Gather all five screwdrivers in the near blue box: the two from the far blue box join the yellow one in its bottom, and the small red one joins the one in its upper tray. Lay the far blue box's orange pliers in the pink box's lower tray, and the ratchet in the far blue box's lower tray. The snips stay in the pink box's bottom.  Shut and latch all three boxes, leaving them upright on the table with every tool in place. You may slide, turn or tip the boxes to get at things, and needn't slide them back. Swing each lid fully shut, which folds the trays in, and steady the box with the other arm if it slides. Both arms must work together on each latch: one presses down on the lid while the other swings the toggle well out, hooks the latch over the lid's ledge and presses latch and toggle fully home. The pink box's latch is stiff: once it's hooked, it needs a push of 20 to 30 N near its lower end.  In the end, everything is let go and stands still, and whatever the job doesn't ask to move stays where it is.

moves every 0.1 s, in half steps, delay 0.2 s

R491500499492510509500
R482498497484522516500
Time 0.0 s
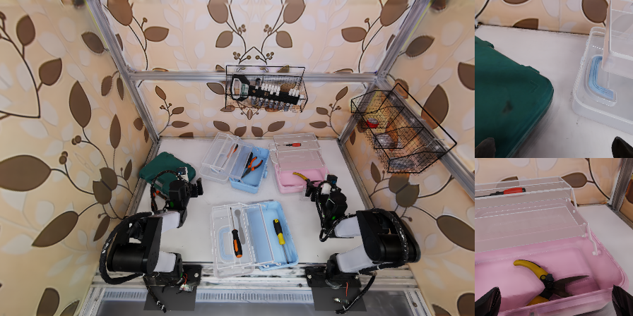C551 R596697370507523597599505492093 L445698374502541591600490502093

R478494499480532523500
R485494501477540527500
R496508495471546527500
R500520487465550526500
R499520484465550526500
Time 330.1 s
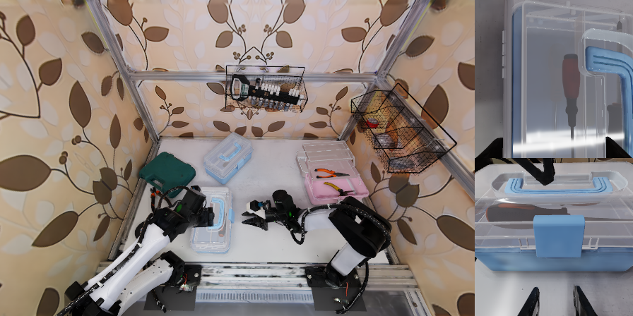C551 R506702327407536501502502600025 L467691326519587545598480497077

L480556454472502511490
R490476501501502502500 L480556454472502511490
R478452503499502504500 L480556454472502511490
R466432507501502508500 L480556454472502511490
R458420512501504510500 L480556454472502511490
R451430510499504511500 L480556454472502511490
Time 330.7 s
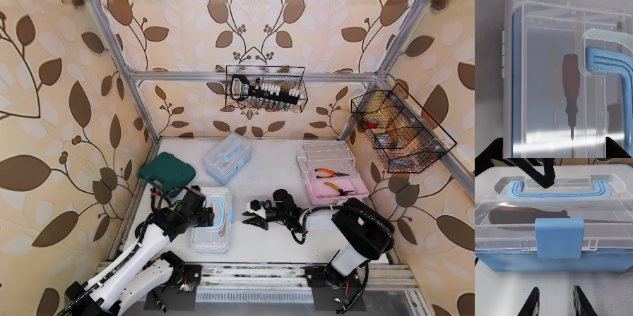C551 R506700327406535501502501600025 L467691326519587545598480497077

R452444507497504511500 L480556454472502511490
R450464508496506508500 L480556454472502511490
R451478510496506506500 L480556454472502511490
R458496512497506505500 L480556454472502511490
R469508514499506504500 L480556454472502511490
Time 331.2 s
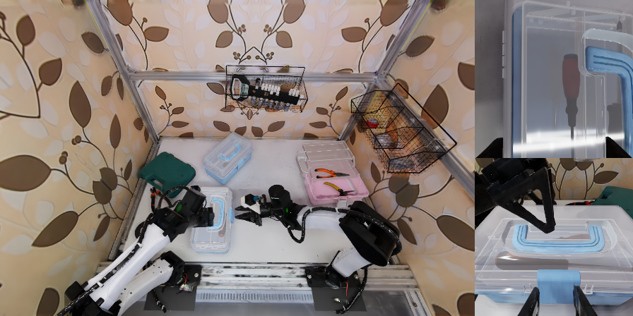C551 R498689327404529501501500600025 L467691326519587545598480497077

R479514513499506504500 L480556454472502511490
R483512512502504506500 L480556454472502511490
R486512509502504506500 L480556454472502511490
R489516506 L480556454472502511490
R495520504501504502500 L480556454472502511490
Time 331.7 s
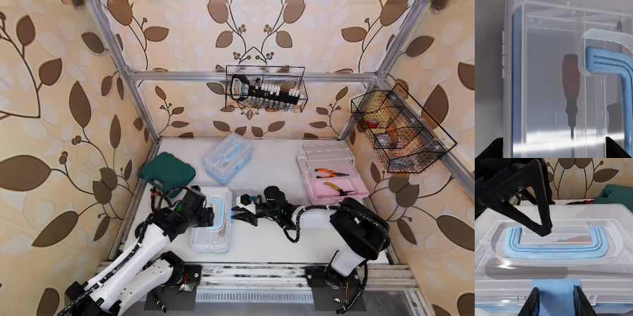C551 R495692329404529502502502600025 L467691326519587545598480497077

R499524503 L480556454472502511490
R505530503498502494500 L480556454472502511490
R509534503497502491500 L480556454472502511490
R511534503496502489500 L480556454472502511490
R512538498497502486500 L480556454472502511490
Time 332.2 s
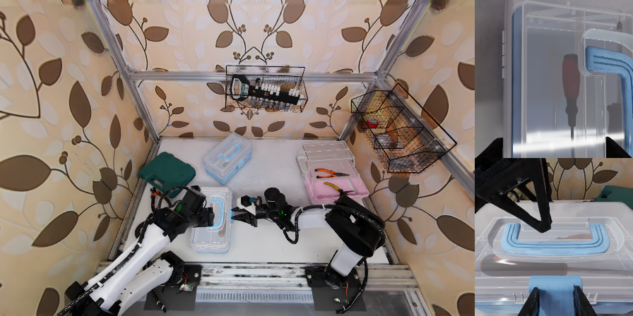C551 R495693329404527502503500600025 L467691326519587545598480497077

R513540500498502488500 L480556454472502511490
R511538503498502488500 L480556454472502511490
R510536505499502492500 L480556454472502511490
R506538504500502494500 L480556454472502511490
R503534503498502494500 L480556454472502511490
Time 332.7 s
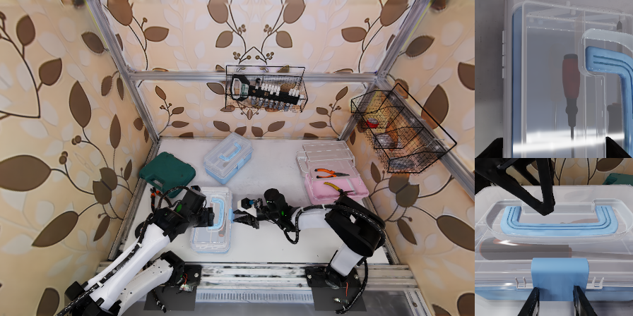C551 R497698328406533501502501600025 L467691326519587545598480497077

R501530504 L480556454472502511490
R500522506 L480556454472502511490
R500520506 L480556454472502511490
R502522506 L480556454472502511490
R502520506 L480556454472502511490
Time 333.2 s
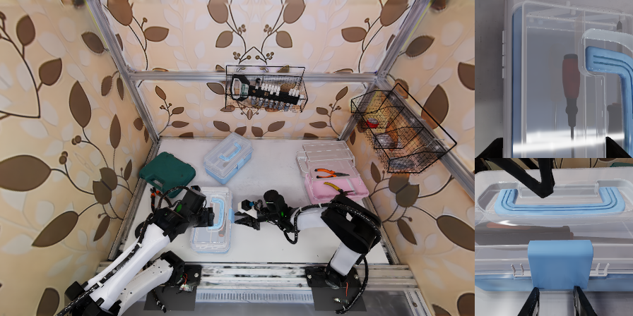C551 R499703327407536501502503600025 L467691326519587545598480497077

R502518506 L480556454472502511490
R501512504 L480556454472502511490
R499508504 L480556454472502511490
R497504505 L480556454472502511490
R497504505 L480556454472502511490
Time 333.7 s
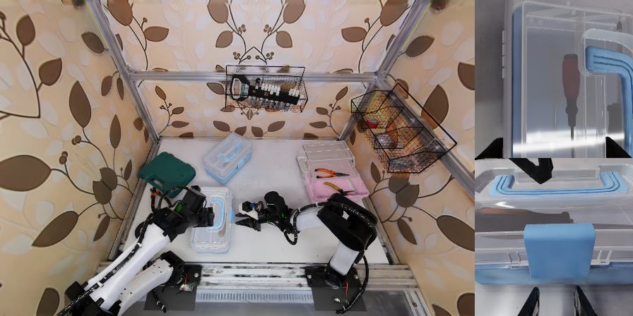C551 R500705328407537501503503600025 L467691326519587545598480497077

R497506503 L480556454472502511490
R497506503 L480556454472502511490
R497506503 L480556454472502511490
L480556454472502511490
L480556454472502511490
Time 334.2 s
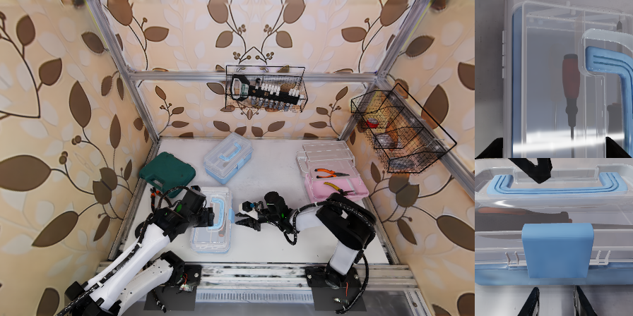C551 R499706328407536502503502600025 L467691326519587545598480497077

L480556454472502511490
L480556454472502511490
L480556454472502511490
L480556454472502511490
R504476501 L480556454472502511490
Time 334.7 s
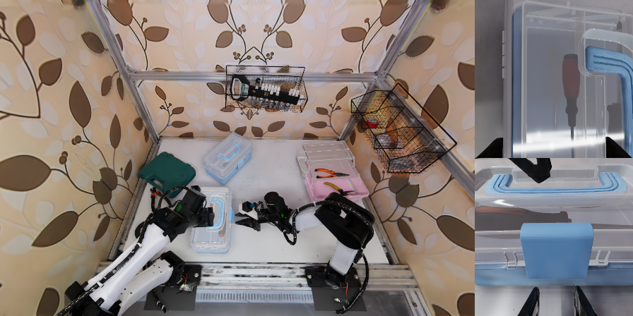C551 R499706328407536502503502600025 L467691326519587545598480497077

R510452499 L480556454472502511490
R504426501500500506500 L480556454472502511490
R496406499503500514500 L480556454472502511490
R483414499499500515500 L480556454472502511490
R476424497496500514500 L480556454472502511490
R466444499494500508500 L480556454472502511490
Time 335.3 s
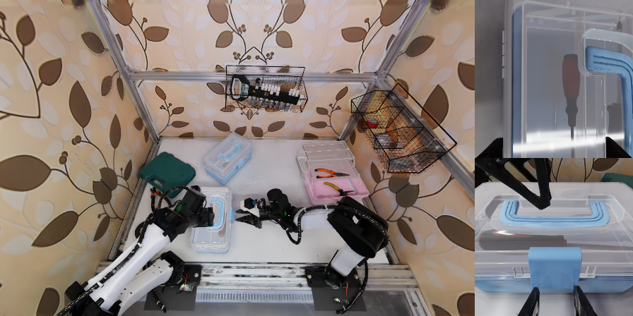C551 R500698328406533503503499600025 L467691326519587545598480497077

R457456497496498506500 L480556454472502511490
R465478497 L480556454472502511490
R477500501 L480556454472502511490
R490522501493504498500 L480556454472502511490
R494522502 L480556454472502511490
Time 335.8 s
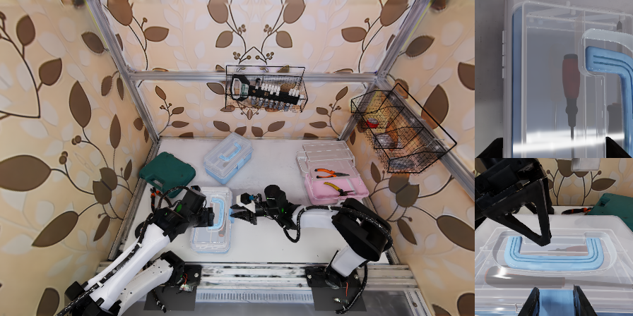C551 R494689329404527502502499600025 L467691326519587545598480497077

R496520499 L480556454472502511490
R501528496 L480556454472502511490
R503538495495502497500 L480556454472502511490
R504544494494502494500 L480556454472502511490
R504546494491502492500 L482556453472502511490
